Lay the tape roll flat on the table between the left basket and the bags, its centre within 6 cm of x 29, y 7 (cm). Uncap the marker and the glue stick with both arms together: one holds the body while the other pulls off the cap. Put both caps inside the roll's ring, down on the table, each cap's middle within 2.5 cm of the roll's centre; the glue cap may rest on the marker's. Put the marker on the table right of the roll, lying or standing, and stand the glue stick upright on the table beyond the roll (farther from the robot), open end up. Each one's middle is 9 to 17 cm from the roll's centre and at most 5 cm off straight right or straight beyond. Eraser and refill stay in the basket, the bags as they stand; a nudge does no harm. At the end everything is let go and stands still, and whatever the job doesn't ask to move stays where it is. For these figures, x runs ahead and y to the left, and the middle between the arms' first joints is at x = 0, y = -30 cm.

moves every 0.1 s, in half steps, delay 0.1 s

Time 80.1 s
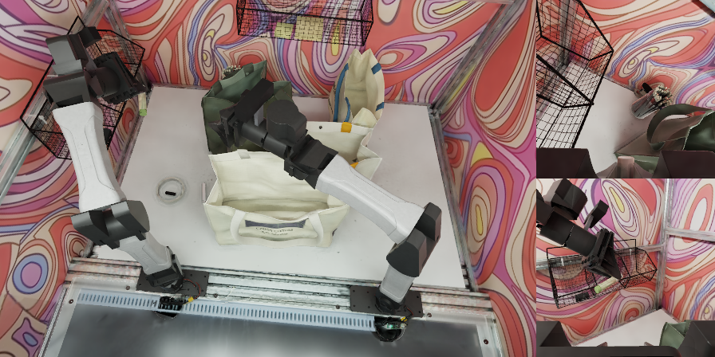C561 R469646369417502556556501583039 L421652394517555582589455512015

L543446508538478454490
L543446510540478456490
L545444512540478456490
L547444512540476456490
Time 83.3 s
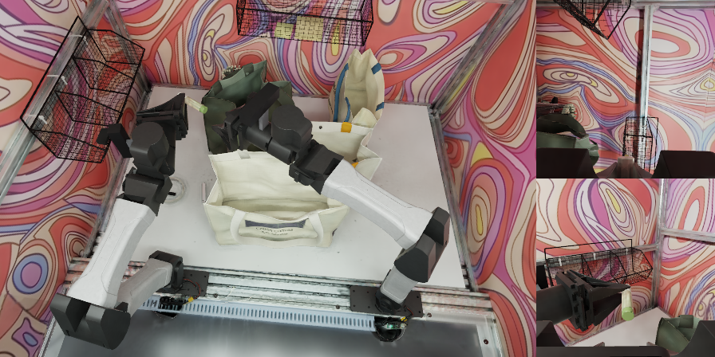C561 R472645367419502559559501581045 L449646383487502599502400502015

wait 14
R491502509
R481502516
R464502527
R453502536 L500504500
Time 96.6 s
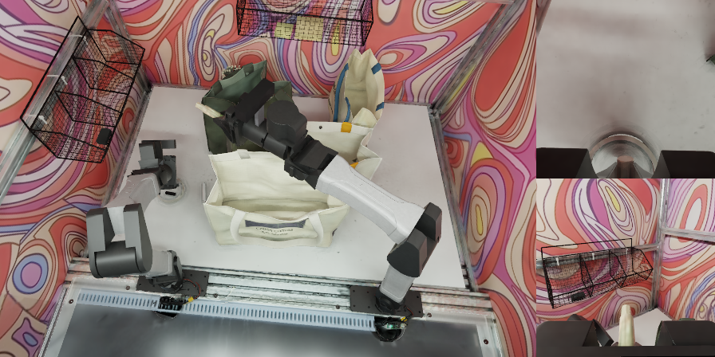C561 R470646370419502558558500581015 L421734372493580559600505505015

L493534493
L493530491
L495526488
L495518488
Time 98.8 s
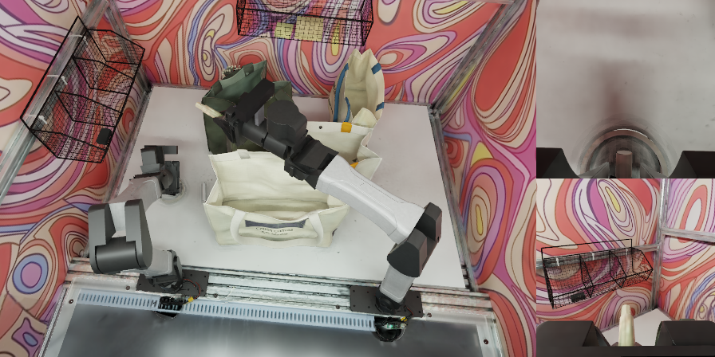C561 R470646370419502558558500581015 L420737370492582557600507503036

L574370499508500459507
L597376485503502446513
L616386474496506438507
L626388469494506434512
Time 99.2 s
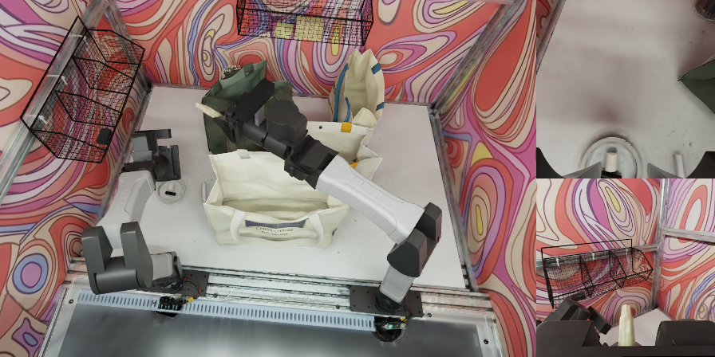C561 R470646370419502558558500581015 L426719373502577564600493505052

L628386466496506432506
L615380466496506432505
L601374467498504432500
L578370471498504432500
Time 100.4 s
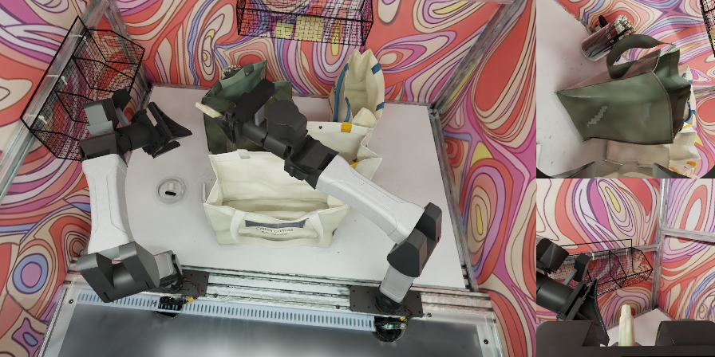C561 R470646370419502558558500581015 L446671372557546568562421501062

L549396465496506430500
L549396465502506434500
L549398461504504433500
L545396466506504437500
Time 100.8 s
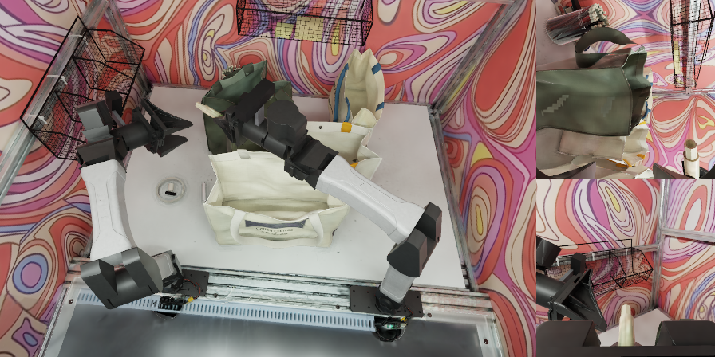C561 R470646370419502558558500581015 L452661369568528568534406505062

L541396468507504439500
L534408473508504451500
L532420473509506461500
L526436476508508475500
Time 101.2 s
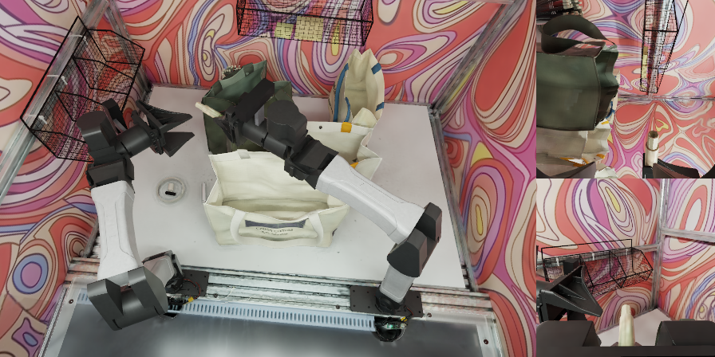C561 R470646370419502558558500581015 L455652368570509571508400504062

L520452478507508485500
L516466480503508492500
L516476478501508494500
L516480478502508496500
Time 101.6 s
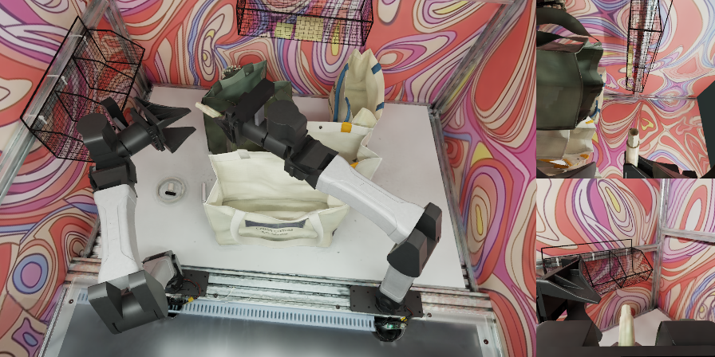C561 R470646370419502558558500581015 L456647368570502571501400502062

L516482478502508498500
L514486481502508498500
L511490485502506500500
L505492491
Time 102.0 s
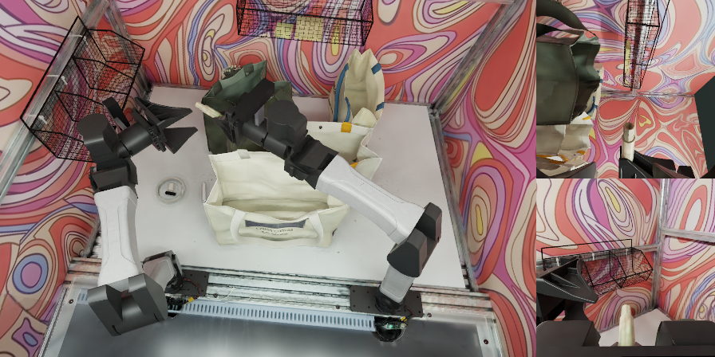C561 R470646370419502558558500581015 L458646366572501569500400502062

L502496496
hold
hold
hold
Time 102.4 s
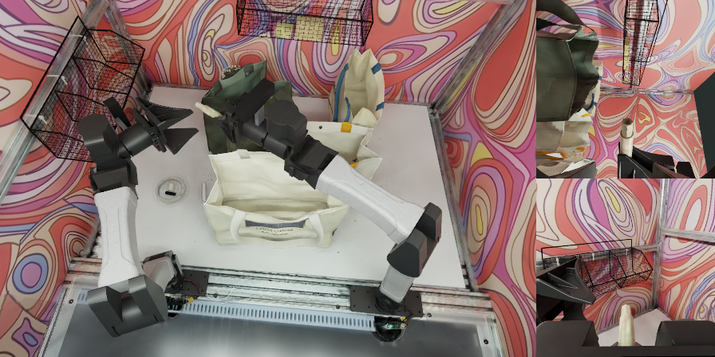C561 R470646370419502558558500581015 L458645365573501568500400502062

L509498507
L520498516
L530498525
L529496536
L520500542500490500500
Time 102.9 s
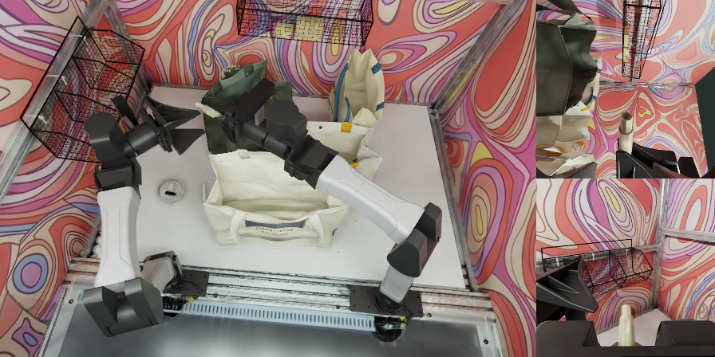C561 R470646370419502558558500581015 L463645364577501564500400501062

L512502545500488500500
L506502542500488500500
L506498540502488500500
L505496536502490500500
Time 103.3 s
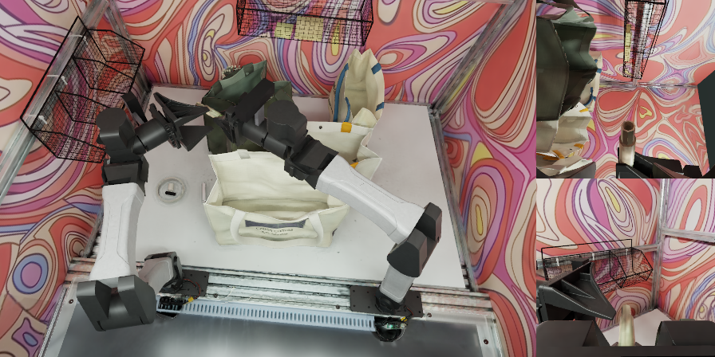C561 R470646370419502558558500581015 L467646367576502565500400502062

L505496534502490500500
L505496534502490500500
L503498532502490500500
L499498528502492500500
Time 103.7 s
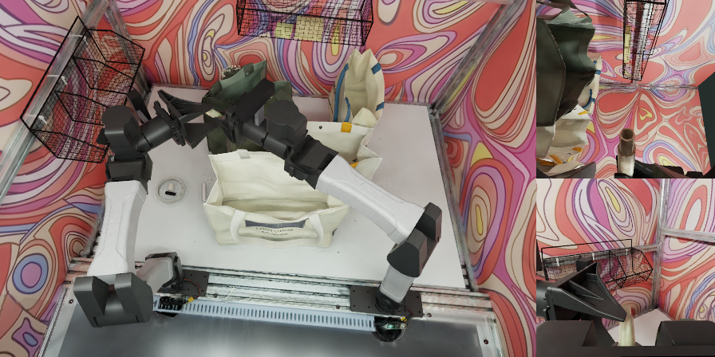C561 R470646370419502558558500581015 L470645369576501565500400502062

L494498527502492500500
L494498525502492500500
L494498523500492500500
L494498521500492500500
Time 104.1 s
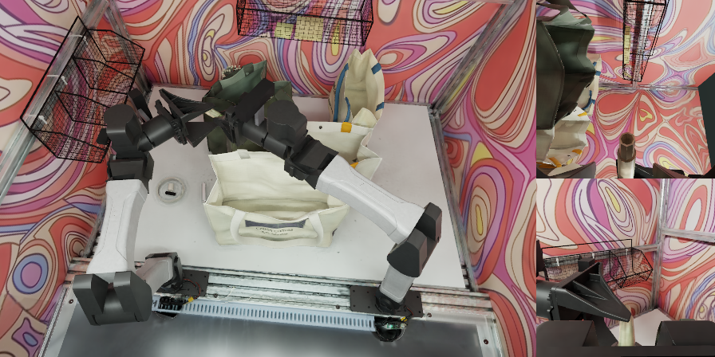C561 R470646370419502558558500581015 L470645370575501566500400502062

L495498516500494500500
L497500510
L499500506
hold
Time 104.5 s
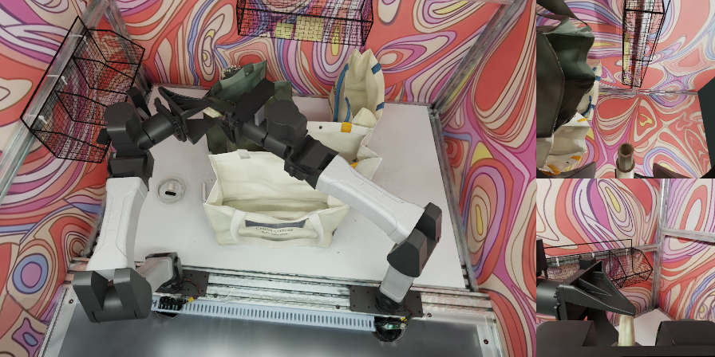C561 R470646370419502558558500581015 L469645372573501568500400502062

hold
hold
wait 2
L500502498500500500460
L500500498500500500460
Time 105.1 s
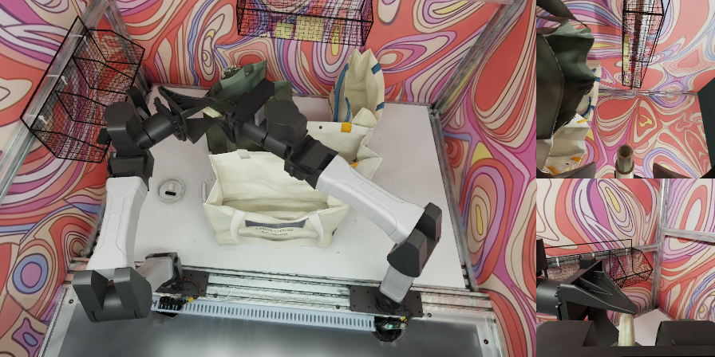C561 R470646370419502558558500581015 L469645373573501568500400501055

L500502498500500500460
L500500498500500500473
L500500498500500500484
L500500498500500500485
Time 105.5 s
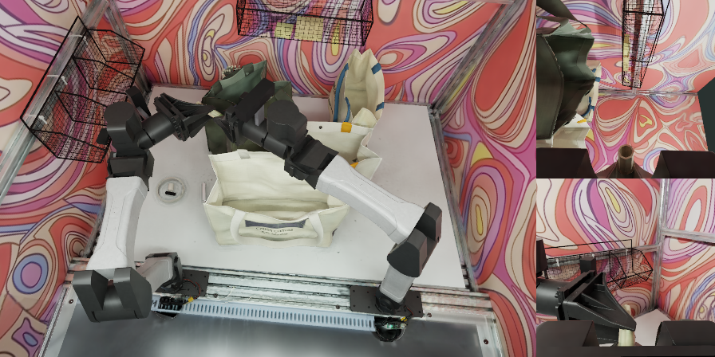C561 R470646370419502558558500581015 L469645373573501568500400501015

L500502498500500500485
R500502500500500498532 L500500498
R500502500500500500532 L500502500
R500502500500500500530 L500500500
R500502500500500498509
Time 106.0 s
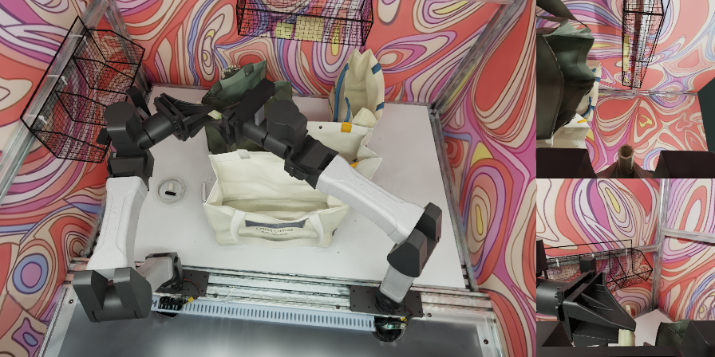C561 R470646370419502558558500581043 L469645373573501568500400501015

hold
hold
hold
hold
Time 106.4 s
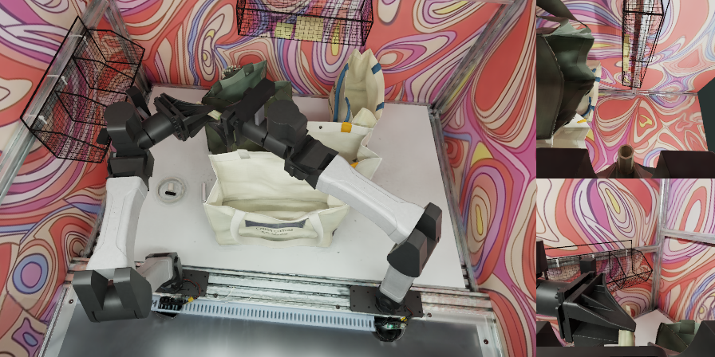C561 R470646370419502558558500581047 L469645373573501568500400501015

R500504500
R500504500 L490502505500500502490
R500506500 L481502512501498506490
R500508500 L464512527503496516490
R500510500 L448522543506492526490
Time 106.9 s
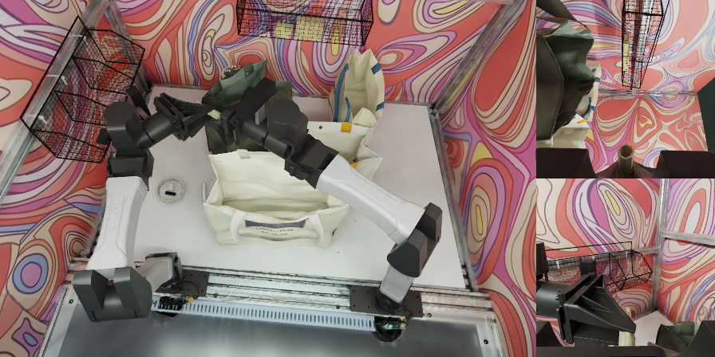C561 R470645370419501558558500581047 L468645373573501569501400500015

R510508497 L444548549506490540490
R520506496498504498500 L450572547504490548490
R545500490498508498500 L458586544503490552490
R571494484498512498500 L456594546503486556490
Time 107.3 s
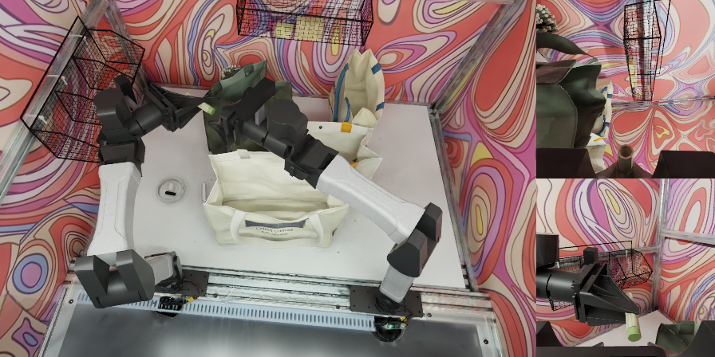C561 R470645370419502558558500581047 L461648381568508573518402495015

R596484477498516500500 L450596551503484558490
R610466476502520504500 L448596551505482560490
R591464486503518506500 L457574536504486544490
R589472490502520504500 L465578531504484544490
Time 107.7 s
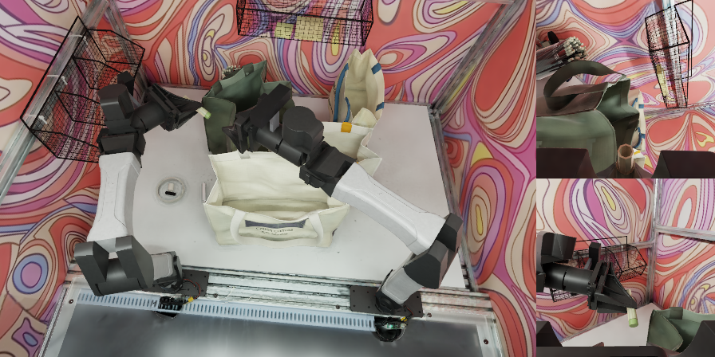C561 R480644365421503561561500579047 L456659388560521577542409493015

R589488490500520500500 L470586529504484548490
R574508493496518496500 L476578524501486538490
R582504493496518496500 L484596522500486542490
R586496492498518498500 L484606524502484546490
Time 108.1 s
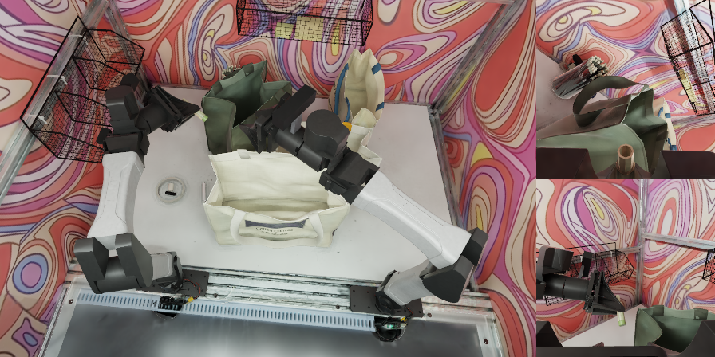C561 R490640363425501566566500575047 L453667391549528582558419493015

R576504491498516498500 L486588519501486538490
R566502492498514498500 L484588522506484542490
R552504493498512498500 L480582528510482547490
R540512498496510498500 L482568524510486541490
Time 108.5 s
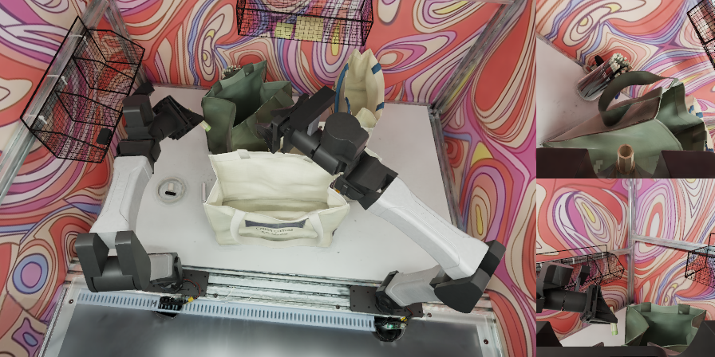C561 R498637362428500570570500572047 L453679393539536585572430496015

R534518501496510496500 L474574522510486543490
R528516501496508498500 L460578528514484547490
R526514500498508498500 L466572523512486539490
R524512500498506498500 L454574520510488539490
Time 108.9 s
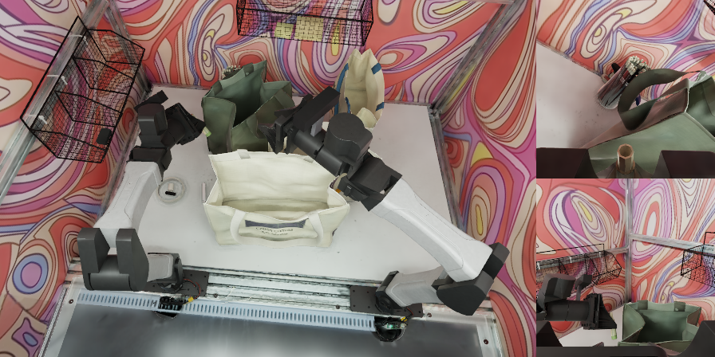C561 R500638362429501571571500571047 L452689396527538588583445498015

R524510500498506500500 L438568522514488539490
R520504500 L430568522516490539490
R514500499 L421574519514490541490
R504500500 L413570520514488541490
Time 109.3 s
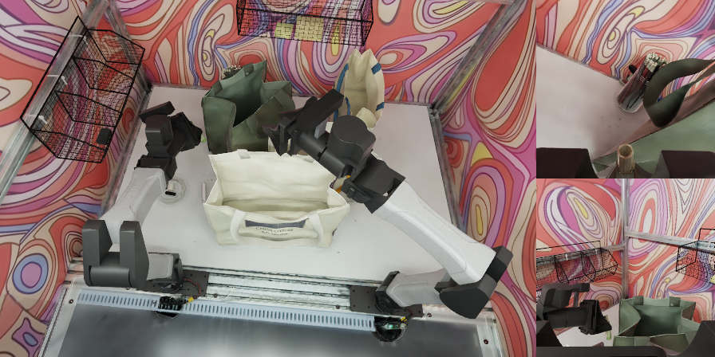C561 R503639362431502572572500569047 L446699397518537591591459498015

L411566520516490541490
L433544516513492533490
L435548514513494533490
L435552514515494535490
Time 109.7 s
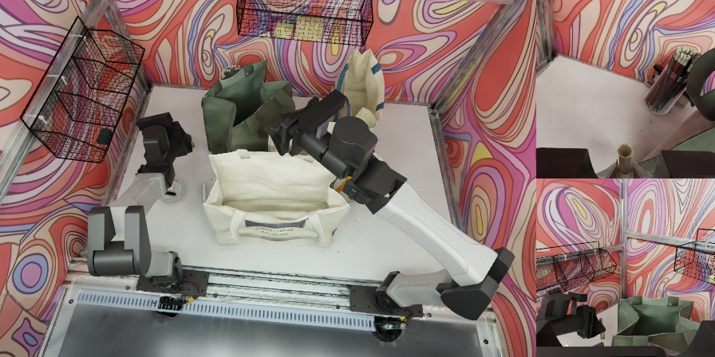C561 R503639362432502573573500568047 L436708400509534593596473501015

L429564512515492537490
L438580506511490535490
L454572504513492533490
L464556505515492529490
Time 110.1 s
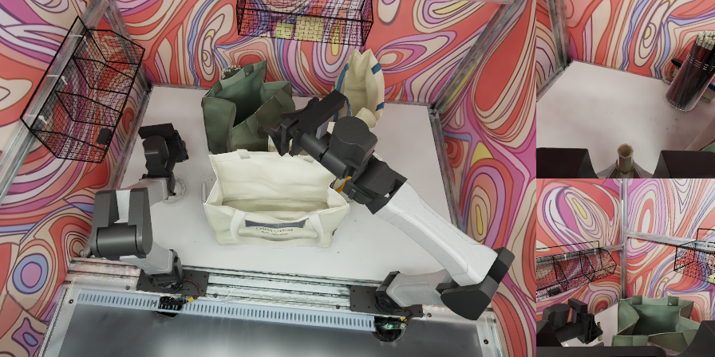C561 R503639362432502573573500568047 L429719401502531595599486503015

L470532507514494525490
L476520506514494519490
L480516504512496517490
L486524499507496513490
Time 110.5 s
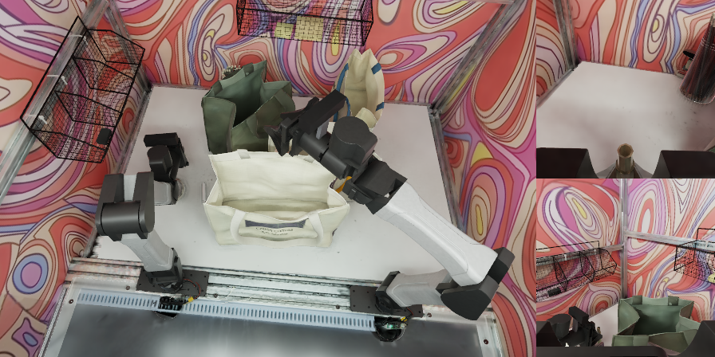C561 R503639362432502573573500568047 L426726402497527596600494505015

L489532493501496512490
L491530493501498510490
L493528493499498510490
L495526492499500508490
